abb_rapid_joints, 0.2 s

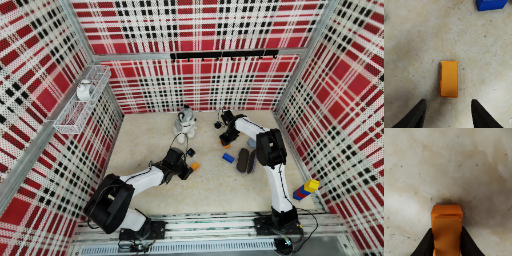R joints 19 134 108 -55 -3 -17, 462 -141 22, 13 10 -99, 58 -82 -1, 29. L joints -32 81 35 -4 10 12, 279 94 66, 43 -48 -76, -74 -67 0, 58. Camera -135 68 881, 65 0 -76, -3 -100 -2
T_ROB_R: MoveAbsJ [18.9,134.3,108.3,-54.9,-2.9,-17.1], vmax, fine, tool0;
T_ROB_R: g_MoveTo 29.4;
T_ROB_L: MoveAbsJ [-31.9,81.5,34.7,-3.7,9.9,11.9], vmax, fine, tool0;
T_ROB_L: g_MoveTo 57.7;

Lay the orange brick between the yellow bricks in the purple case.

T_ROB_R: g_MoveTo 19.6;
T_ROB_L: g_MoveTo 57.3;
